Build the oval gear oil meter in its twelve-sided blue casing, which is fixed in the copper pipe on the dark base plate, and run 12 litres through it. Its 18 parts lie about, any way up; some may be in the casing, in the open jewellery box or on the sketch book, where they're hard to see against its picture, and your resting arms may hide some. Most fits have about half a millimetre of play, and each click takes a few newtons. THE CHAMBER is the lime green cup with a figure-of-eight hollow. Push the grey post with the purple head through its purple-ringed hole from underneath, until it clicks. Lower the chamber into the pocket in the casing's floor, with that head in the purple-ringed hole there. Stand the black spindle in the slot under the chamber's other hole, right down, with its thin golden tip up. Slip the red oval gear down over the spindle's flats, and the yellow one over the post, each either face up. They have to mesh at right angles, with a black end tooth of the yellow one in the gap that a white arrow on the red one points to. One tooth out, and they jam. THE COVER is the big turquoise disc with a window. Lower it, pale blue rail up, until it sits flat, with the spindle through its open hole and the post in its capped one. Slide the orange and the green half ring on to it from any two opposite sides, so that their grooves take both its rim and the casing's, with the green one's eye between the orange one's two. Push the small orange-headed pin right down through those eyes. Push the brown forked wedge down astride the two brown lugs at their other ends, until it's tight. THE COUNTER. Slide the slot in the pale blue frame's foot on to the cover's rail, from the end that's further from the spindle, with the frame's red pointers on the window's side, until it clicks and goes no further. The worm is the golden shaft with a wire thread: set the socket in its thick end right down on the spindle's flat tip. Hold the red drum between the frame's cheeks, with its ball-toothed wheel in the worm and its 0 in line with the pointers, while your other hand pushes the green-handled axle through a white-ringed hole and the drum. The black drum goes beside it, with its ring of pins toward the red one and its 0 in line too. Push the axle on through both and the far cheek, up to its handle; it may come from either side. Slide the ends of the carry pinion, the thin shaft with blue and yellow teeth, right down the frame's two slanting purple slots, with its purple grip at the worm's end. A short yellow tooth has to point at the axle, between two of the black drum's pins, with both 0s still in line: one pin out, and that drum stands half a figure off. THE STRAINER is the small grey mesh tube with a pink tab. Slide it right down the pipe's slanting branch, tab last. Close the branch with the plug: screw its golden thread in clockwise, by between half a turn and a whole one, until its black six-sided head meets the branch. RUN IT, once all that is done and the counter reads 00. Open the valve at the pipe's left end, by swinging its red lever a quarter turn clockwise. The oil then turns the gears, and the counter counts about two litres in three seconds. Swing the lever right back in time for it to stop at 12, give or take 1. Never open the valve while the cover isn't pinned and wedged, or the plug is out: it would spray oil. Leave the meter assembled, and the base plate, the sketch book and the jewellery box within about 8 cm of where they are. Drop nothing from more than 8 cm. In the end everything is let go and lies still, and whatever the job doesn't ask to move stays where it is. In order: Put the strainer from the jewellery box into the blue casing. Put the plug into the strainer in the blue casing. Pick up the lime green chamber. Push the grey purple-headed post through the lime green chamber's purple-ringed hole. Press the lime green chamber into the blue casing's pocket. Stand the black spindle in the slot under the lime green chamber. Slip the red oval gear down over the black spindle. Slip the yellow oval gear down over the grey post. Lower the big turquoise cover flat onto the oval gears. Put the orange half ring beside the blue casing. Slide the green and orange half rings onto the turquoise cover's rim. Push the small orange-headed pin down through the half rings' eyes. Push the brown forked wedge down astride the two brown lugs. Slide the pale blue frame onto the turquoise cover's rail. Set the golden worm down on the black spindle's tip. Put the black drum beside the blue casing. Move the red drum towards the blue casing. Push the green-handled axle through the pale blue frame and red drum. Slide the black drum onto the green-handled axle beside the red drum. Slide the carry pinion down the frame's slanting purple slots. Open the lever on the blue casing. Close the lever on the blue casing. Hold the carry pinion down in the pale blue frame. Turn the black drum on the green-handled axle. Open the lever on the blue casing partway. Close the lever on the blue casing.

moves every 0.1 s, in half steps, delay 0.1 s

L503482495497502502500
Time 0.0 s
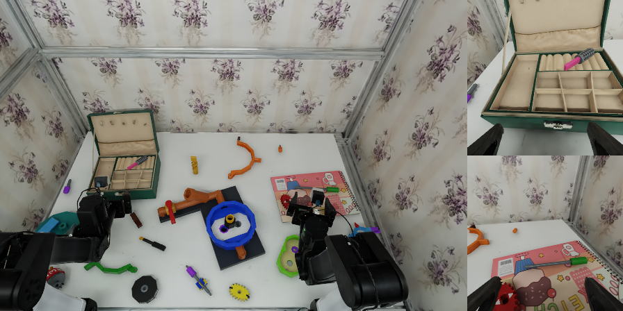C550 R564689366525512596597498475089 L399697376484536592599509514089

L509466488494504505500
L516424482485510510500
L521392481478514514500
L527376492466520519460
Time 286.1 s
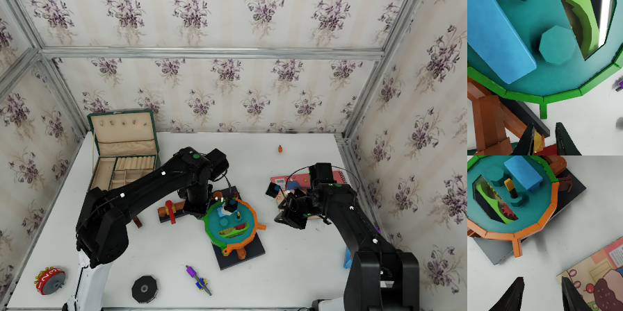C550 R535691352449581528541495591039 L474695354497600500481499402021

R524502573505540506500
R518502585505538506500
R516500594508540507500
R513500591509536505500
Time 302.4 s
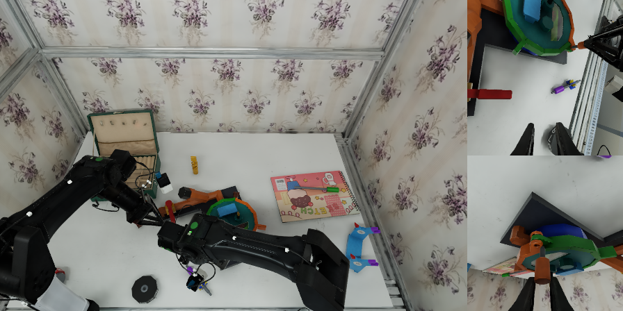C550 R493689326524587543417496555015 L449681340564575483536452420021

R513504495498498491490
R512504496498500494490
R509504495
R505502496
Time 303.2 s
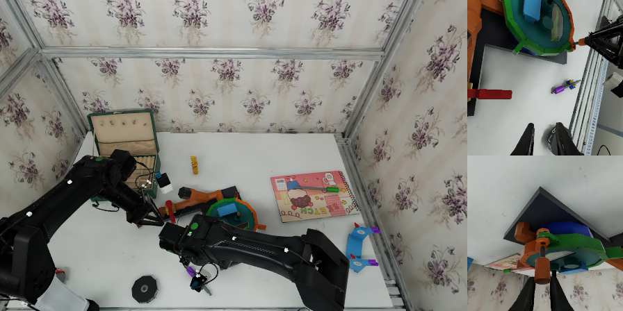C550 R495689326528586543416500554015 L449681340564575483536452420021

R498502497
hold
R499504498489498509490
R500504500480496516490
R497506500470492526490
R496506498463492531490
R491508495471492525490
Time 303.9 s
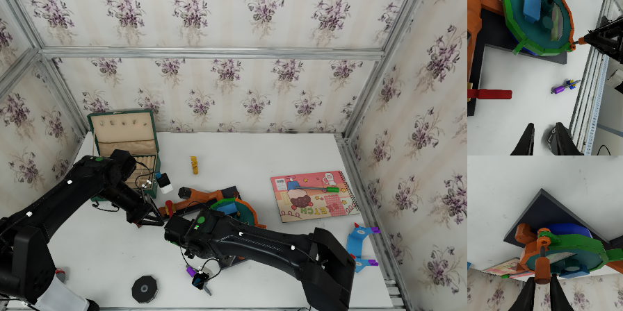C550 R496689327522590537416499554015 L449681340564575483536452420021

R487510490482492516490
R486512488490492510490
R487514490492496509490
R486516488492498509490
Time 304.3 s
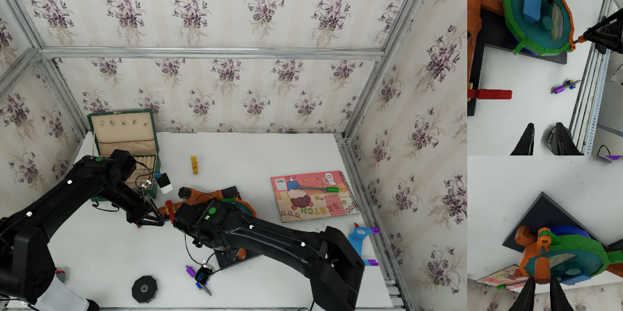C550 R497689328517594531415498552015 L449681340564575483536452420021

R486518488491498507490
R486520488491498507490
R486520488491498507490
R486524488491498507490
R500500500500500500490
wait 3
R495500497497500502490
R489498493494500505490
R485496491491500507490
R487496490491500507490
R485496491493500508490
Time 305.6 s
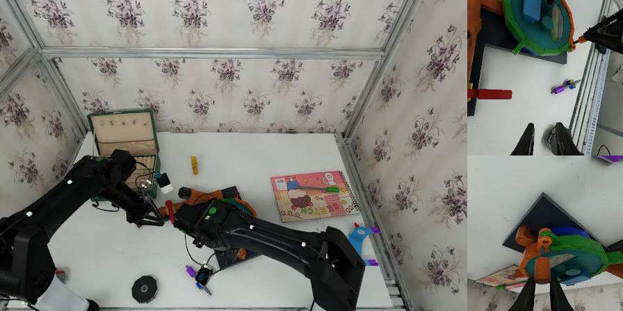C550 R497689328517594530414499552015 L449681340564575483536452420021

R485496494493500508490
R485496494495500507490
R486496495495500507490
R486496495496500508490
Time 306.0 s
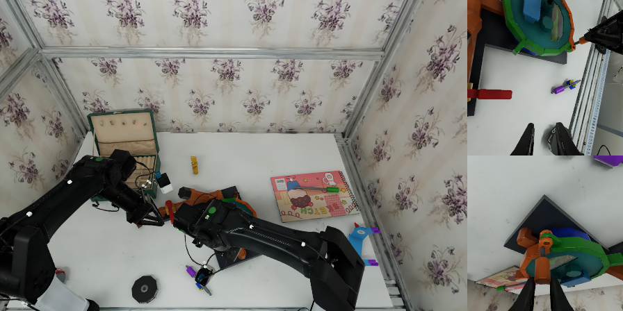C550 R496689327517594529414500552015 L449681340564575483536452420021

R488496497498500507490
R487496500499500506490
R491496502
R494496505
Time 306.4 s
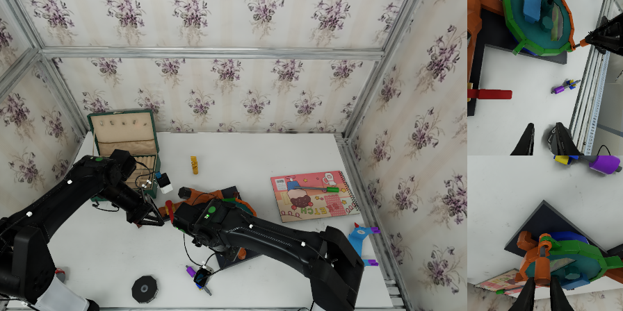C550 R495689326515595526414499552015 L449681340564575483536452420021

R497496505
R497496505
R498496507
R498496507
R498496507
R499496506
R499498506
R501498504
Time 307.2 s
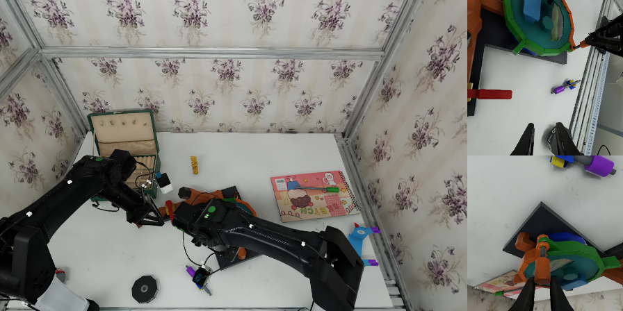C550 R495689326514596526414498552015 L449681340564575483536452420021

hold
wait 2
R502498503
R502498506500498503490
R502498506
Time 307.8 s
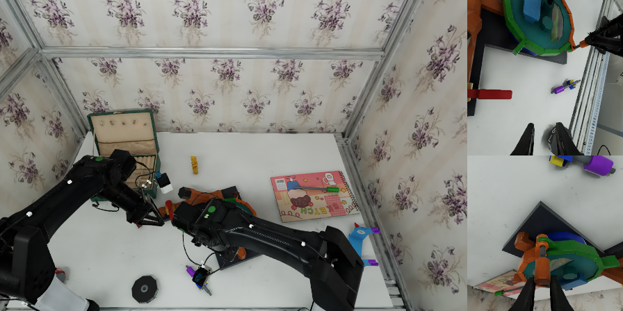C550 R495689326514595526414498552015 L449681340564575483536452420021

R502498506
R503500500
hold
R502500496
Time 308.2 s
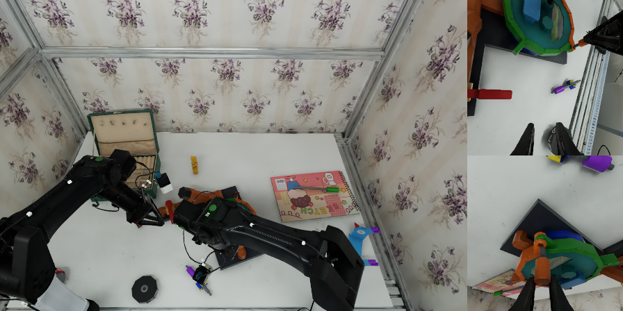C550 R495689327513595527414497552015 L449681340564575483536452420021

R502498496
R505500496
R505498496
R503498498
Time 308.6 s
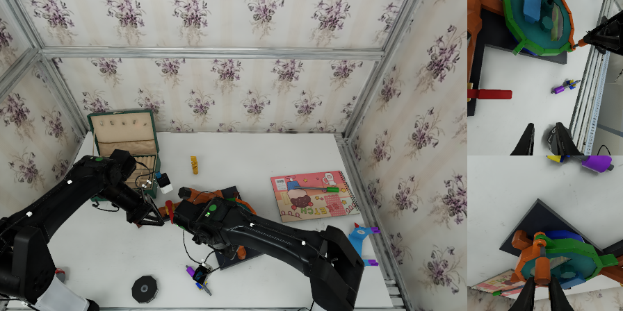C550 R494689328513595527414497551015 L449681340564575483536452420021

R502498496
R502500496
R502500496
hold
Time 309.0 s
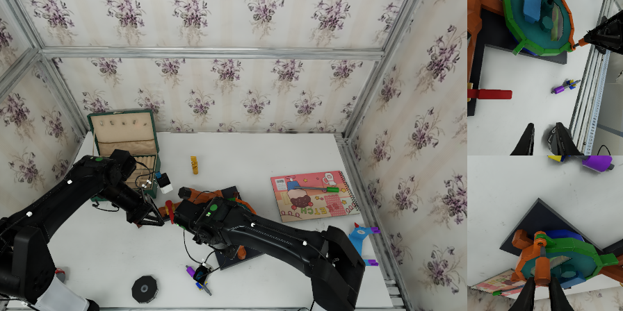C550 R495689327513595527414497551015 L449681340564575483536452420021

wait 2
R500502497
R499502496
R499502496
R496502495
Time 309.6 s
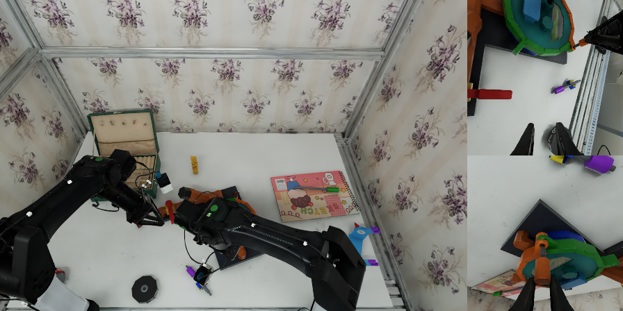C550 R495689327513596526414497551015 L449681340564575483536452420021

R499502496
R500502497
R499502498
hold
R494500499
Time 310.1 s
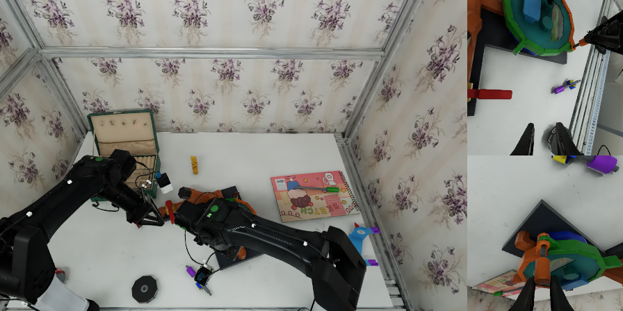C550 R495689327513596526414498551015 L449681340564575483536452420021

R494502499
R496502501
R497502502
R500502503
R501502504
R502502503
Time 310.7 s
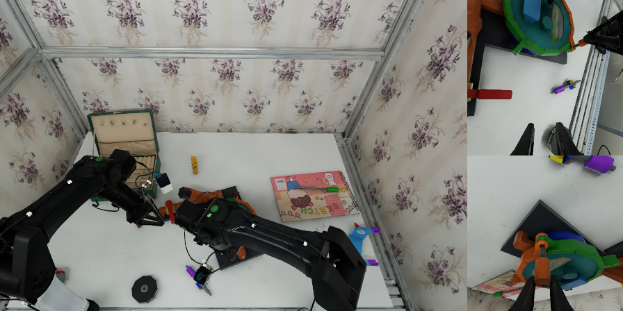C550 R495689327512596527414497551015 L449681340564575483536452420021

R502504503
R504504502
R504504502
R503502500
R502500499
R499500496
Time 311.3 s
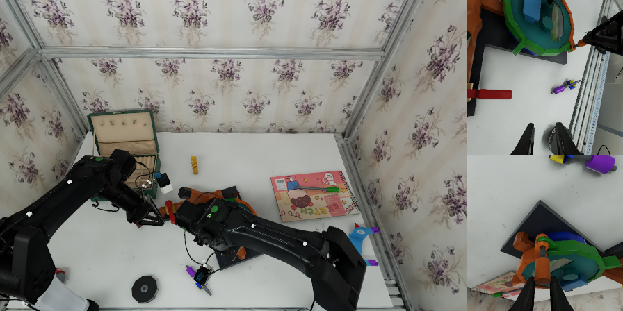C550 R495690327513596527414497551015 L449681340564575483536452420021

R499502496
hold
hold
R498500497
R496500498
R497502500
R498502501
R500502503
R501502504
R501502504
R504502505
R502504503
R501504502
R499502498
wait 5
R501504502
R501504502
R501506502
R501508502
R501510502
R500510500
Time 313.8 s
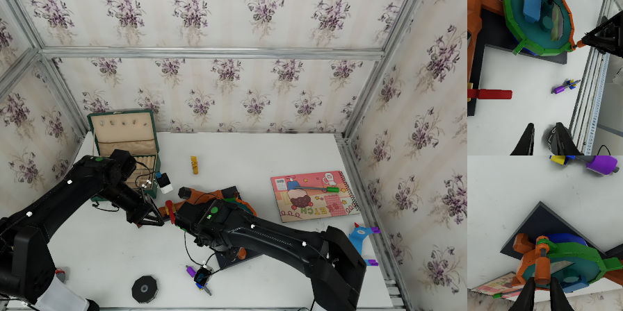C550 R495691327513596527414497551015 L449681340564575483536452420021

R500508500
R500508500
R500512500
R500516500
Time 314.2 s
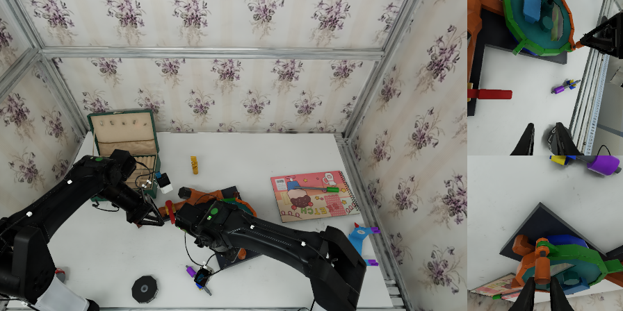C550 R495692327512596527414497551015 L449681340564575483536452420021

R498518501
R498518501
R498518501
R498514501
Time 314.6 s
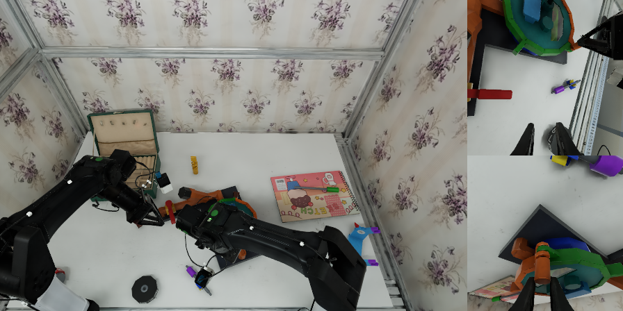C550 R495694327512596527414497551015 L449681340564575483536452420021

R498510501
R498508501
R500508500
R500508500
R498508501
R500508500
R500508500
R500508500
R500506500
R500506500
R499504498 L510490510507494499500
R499500498 L520478520513488500500
R499500498500500500514 L526460533523476497500
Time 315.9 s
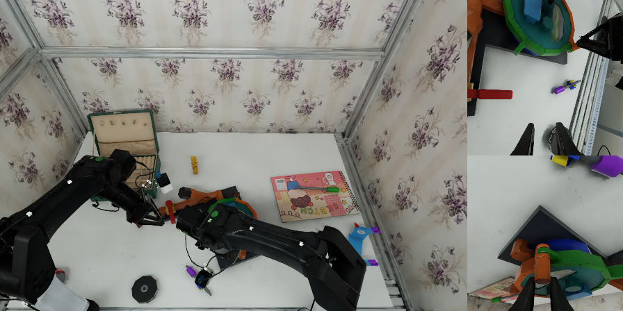C550 R495695327512596527414496551015 L449681341564575484537452420021

R500500500500500500514 L528444542532468495500
R498484494500500500512 L515440539536460494519
R496466485 L502448534532454495519
R494450482 L480464523525450493510
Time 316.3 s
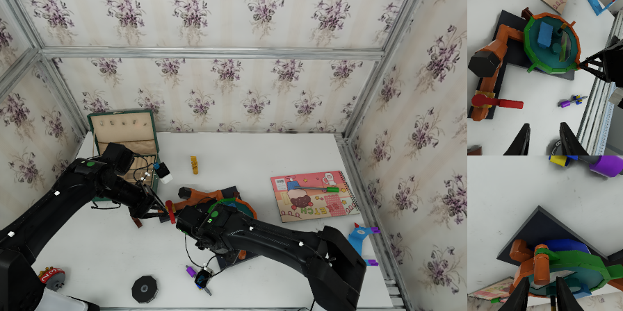C550 R495695327512596527414496551027 L452673345565576505548464420035

R492436481 L466470522524448491500
R500450484 L449478512521446491500
R509468485 L435480508521444491500
R511482489 L424488504518444491500
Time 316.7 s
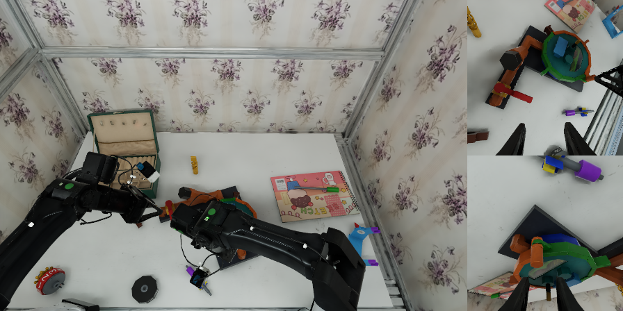C550 R493689325511596528414495551028 L446669345563572528565471430040

R508482491 L419494497514446492500
R505482493 L440498501511460494500
R502482493 L440504498508464494500
R501484494 L434510493505464493500
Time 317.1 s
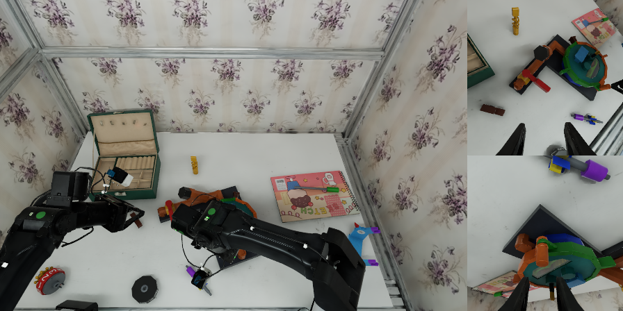C550 R494688325512596527414497551028 L434668342555569547580472447040

R500488497 L438512493503466495500
R502492499 L438514485502466496500
R503494500 L435522482499464496500
R500494500 L442528484496468495500
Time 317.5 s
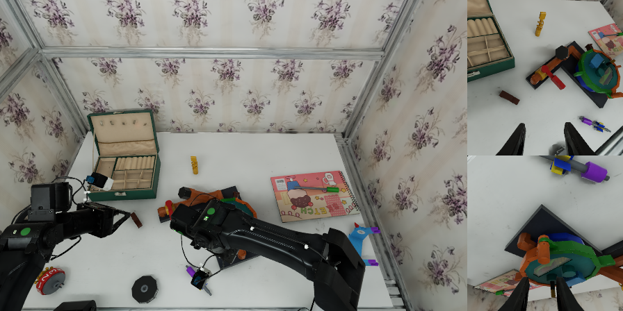C550 R494687324513596526414498551028 L423669341546567558588472462040

R498494501 L442534482492466496500
R498496501 L439538484490462497500
L433548486486456498500
L436554489484452500500
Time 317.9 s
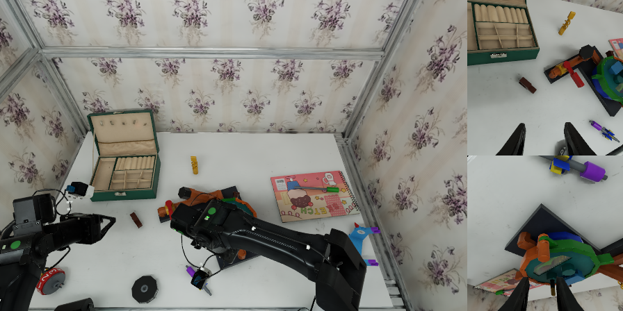C550 R494686324512596527414497551028 L413673338535569564593469482040

L449556499483452501500
L453558509482450504500
L464556523483448508500
L472554535485448510500
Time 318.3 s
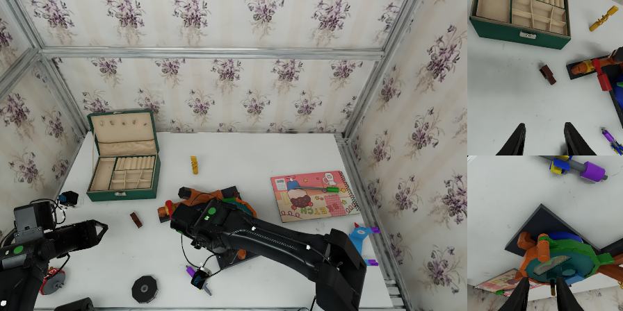C550 R494686324512596527414497551028 L406682336520576561595469506040

L484554548484446512500
L486558557483440514500
L501554566485440517500
L508546572489440519500
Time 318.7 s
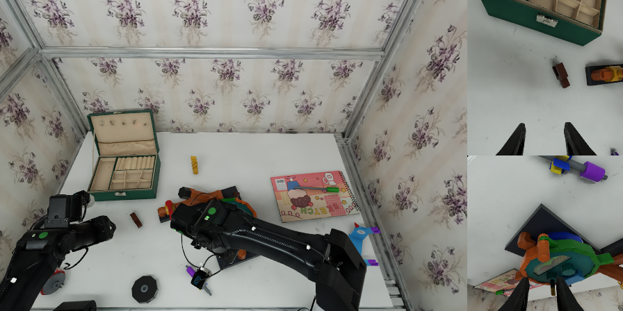C550 R494686324512596527414497551028 L408692340506586550594478527040

L502522564500450516500
L507502571508454514500
L512498567510458513500
L521506562505464513500
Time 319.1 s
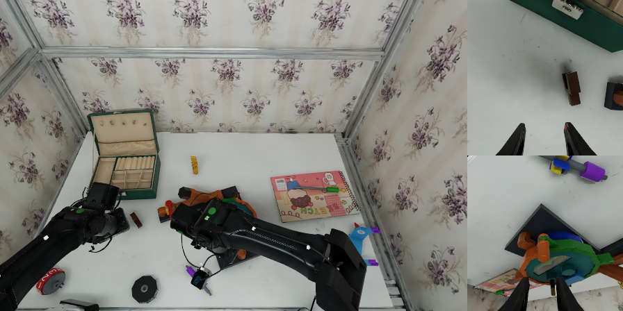C550 R494686324512596527414497551028 L411700347490592539588490546040

L519508551504470512500
L510504538506474508500
L505500532506478508500
L505502526503482508500
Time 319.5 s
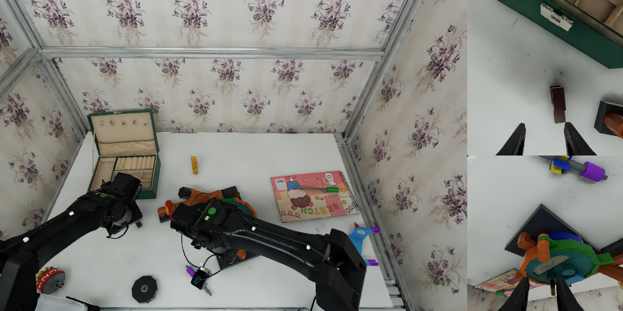C550 R494686324512596527414497551028 L416703354482592535583495555040

L507502522503486508500
L506504518502488509500
L505504513502488509500
L504504515502490509500
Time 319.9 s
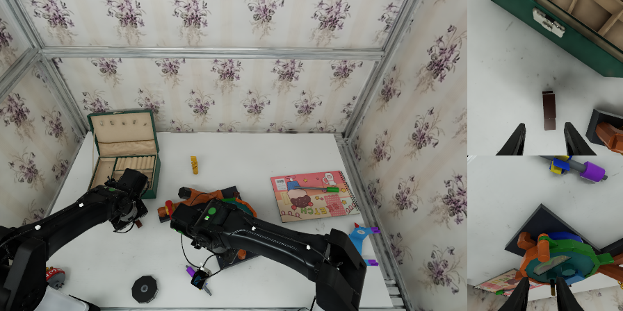C550 R494686324512596527414497551028 L418703357479592534580496559040

L504504515502490509500
L500502510501492507500
L498500507502492506500
L494498502502494506500
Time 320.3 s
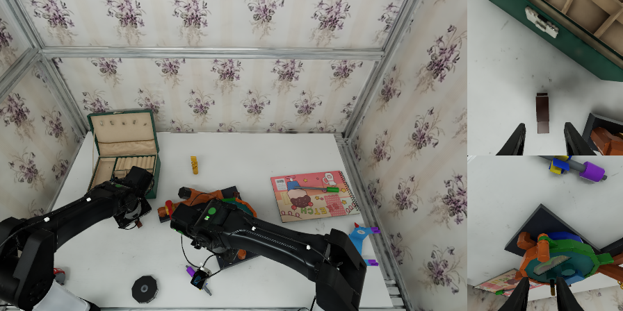C550 R494686324512596527414497551028 L419704359478592532579498561040

L494500502503494508500
L494500502503496508500
L495498504503496508500
L497500502502496506500
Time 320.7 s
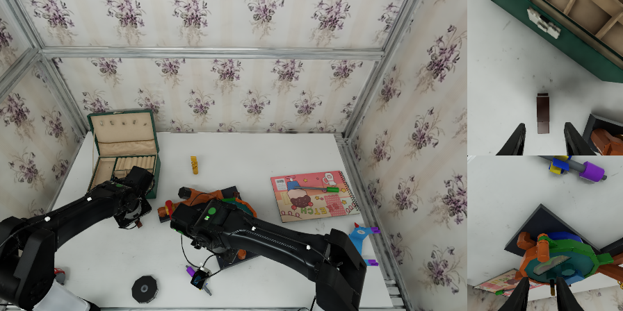C550 R494686324512596527414497551028 L419704359476592532578498562040

L497500502
hold
hold
hold
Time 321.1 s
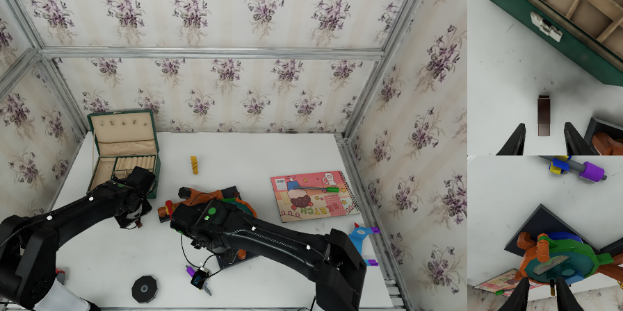C550 R494686324512596527414497551028 L419704359474591533577499563040

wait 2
L497518505
L492532509
L490542513
L489542511
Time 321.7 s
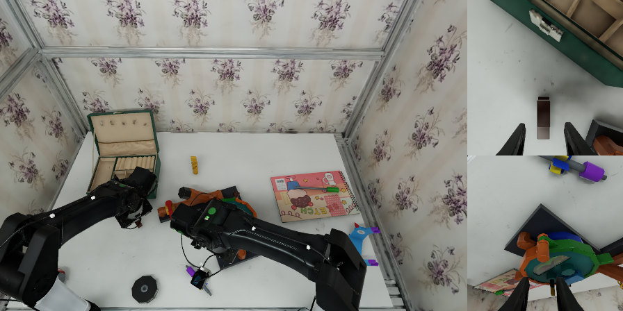C550 R494686324512596527414497551028 L419706360473591532577500564040

L486540508500504500500
L488534507
L489532506
L491528502
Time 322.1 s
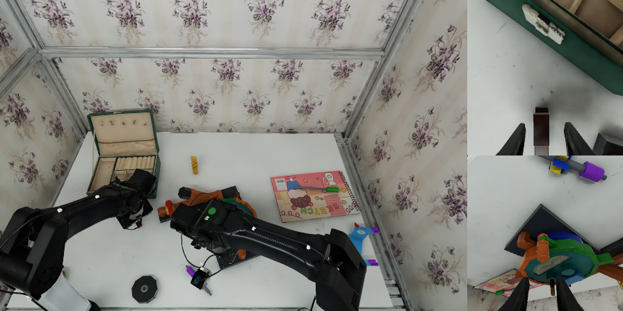C550 R494686324512596527414497551028 L418710362473591533577500563040

L490528500
L490528500
L490528500
L493524498
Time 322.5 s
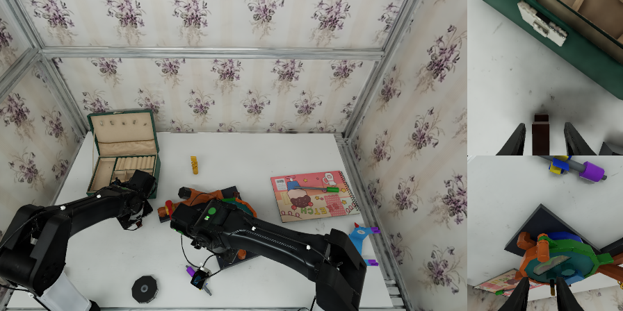C550 R494686324512596527414497551028 L417713363473590533578500563040

L493520495
L495516494
L494516492
L493516491
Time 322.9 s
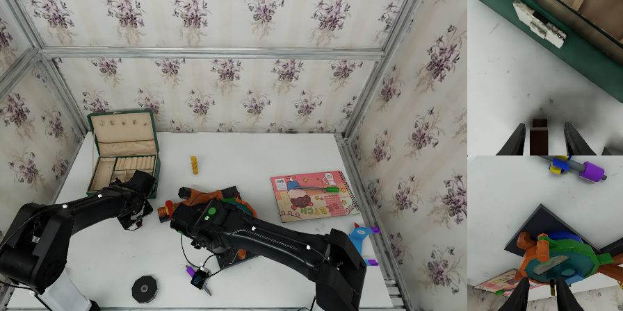C550 R494686324512596527414497551028 L417714363473590534578500563040

L493516491
L497512492
L502506496
L504504499
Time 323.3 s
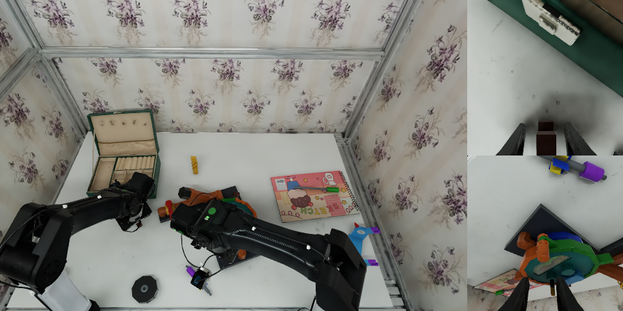C550 R494686324512596527414497551028 L415715362473590533578501563040

hold
hold
hold
hold
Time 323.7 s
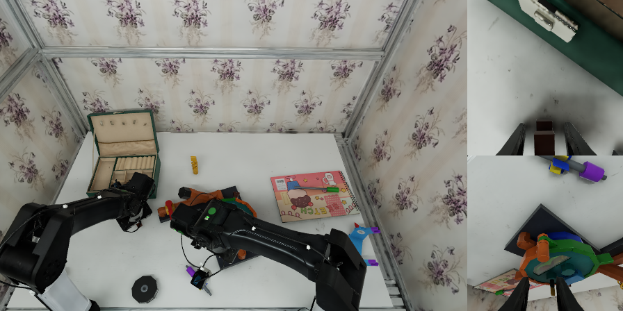C550 R494686324512596527414497551028 L416715362474591533578500562040

hold
L499500498501500502475
L499500498501500502475
L499498498501500502487
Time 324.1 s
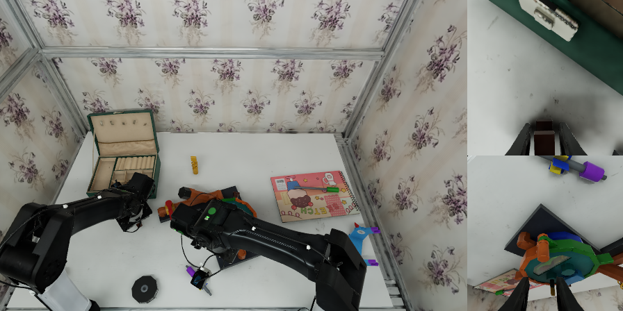C550 R494686324512596527414497551028 L416716362474591533578500562022

hold
hold
hold
L498496501501500502484
L498496501501500502484
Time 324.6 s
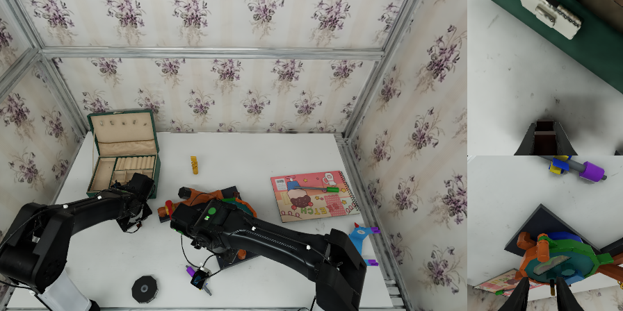C550 R494686324512596527414497551028 L416716362474591533578500562016

L498498501501500502485
L498496501501500502485
L498498501501500502485
hold
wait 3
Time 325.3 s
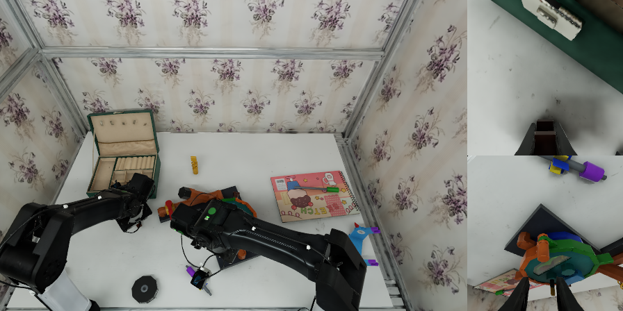C550 R494686324512596527414497551028 L416716362473591533578501562016

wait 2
L500478500
L500460500
L501440502
L501424504
L502418506
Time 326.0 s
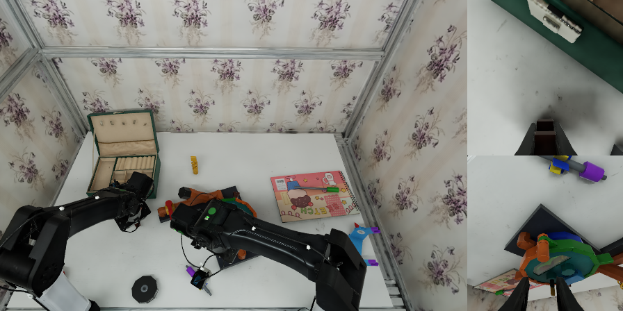C550 R494686324512596527414497551028 L415712362473591533578501562016

L501420502
L509430475503496495490
L517436454509494488490
L530436441514492479490
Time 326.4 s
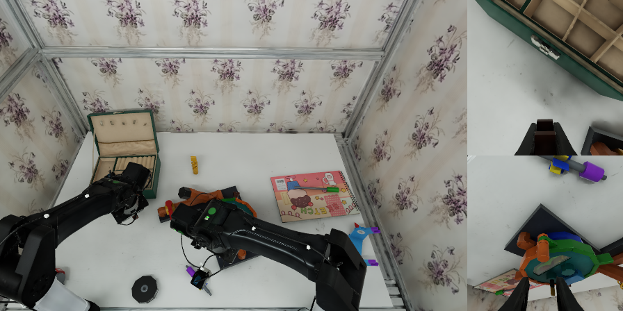C550 R494686324512596527414497551028 L416701362474590536578498562016

L541438435513490472490
L543450441509490470490
L555454450504492466490
L564454455500492462490
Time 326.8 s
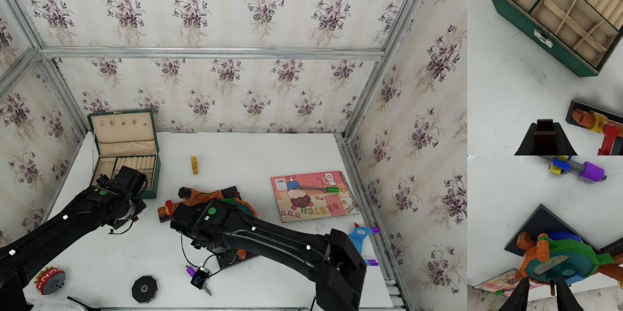C550 R494686324512596527414497551028 L421690354482587545576483563016

L564454462499494463490
L571442474498496458490
L580432485500496454490
L575436489498498456490
